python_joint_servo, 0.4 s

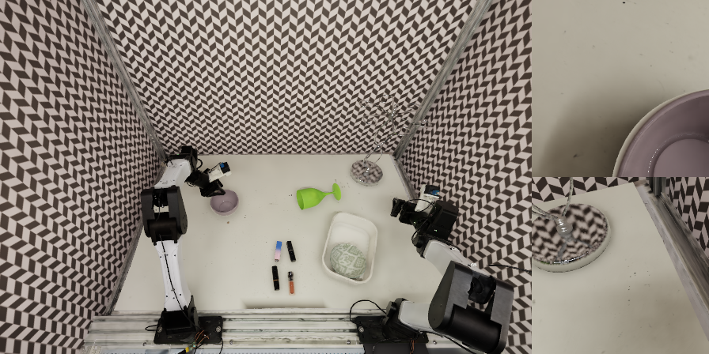R joints -27 76 32 18 -16 0, 363 -438 138, 88 -15 -44, -23 -97 -11, 94. L joints 5 131 110 -59 35 72, 485 255 72, 18 -56 -81, -94 -34 3, 36. Camera -110 59 876, 63 1 -77, 0 -100 -2
right.servo_j([-0.470, 1.319, 0.552, 0.306, -0.272, -0.001])
right.gripper.move(0.094)
left.servo_j([0.087, 2.294, 1.919, -1.028, 0.612, 1.253])
left.gripper.move(0.036)

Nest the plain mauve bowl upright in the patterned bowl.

left.servo_j([0.070, 2.325, 1.911, -0.999, 0.595, 1.225])
